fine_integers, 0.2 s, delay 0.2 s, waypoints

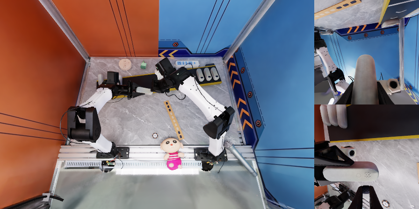R 347 60 207, 12 54 -83, 12 -84 -53, 11. L 352 124 181, 6 -98 -18, 99 3 16, 34. Camera 5 33 853, 36 0 -93, 2 -100 0
34703,6029,20709,-25620,-1087,-1964,1091,35160,12398,18079,13757,12461,-9639,3401

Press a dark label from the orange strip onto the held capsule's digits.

34689,5957,19869,-25701,-1069,-1876,0,35013,12200,18050,13754,12439,-9708,1508
